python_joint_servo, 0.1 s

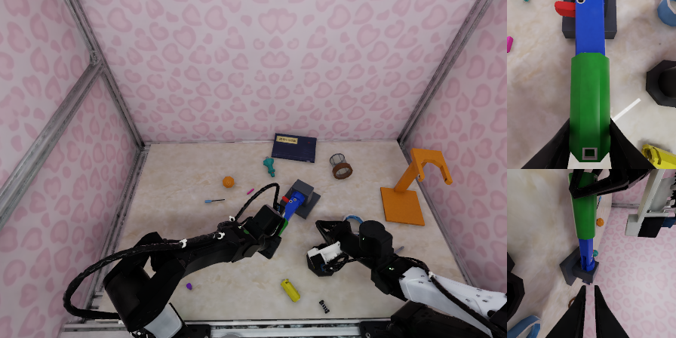R joints 30 63 14 26 -8 -100, 275 -118 126, 72 58 -38, 22 33 92, 12. L joints -48 91 49 -17 -6 -10, 262 36 65, 41 -32 -85, -59 -80 1, 44. Camera -108 85 871, 63 -1 -78, -1 -100 0
right.servo_j([0.529, 1.096, 0.253, 0.461, -0.134, -1.748])
right.gripper.move(0.012)
left.servo_j([-0.841, 1.589, 0.863, -0.291, -0.101, -0.172])
left.gripper.move(0.044)

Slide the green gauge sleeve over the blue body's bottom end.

left.servo_j([-0.833, 1.659, 0.943, -0.303, -0.100, -0.172])
left.gripper.move(0.000)
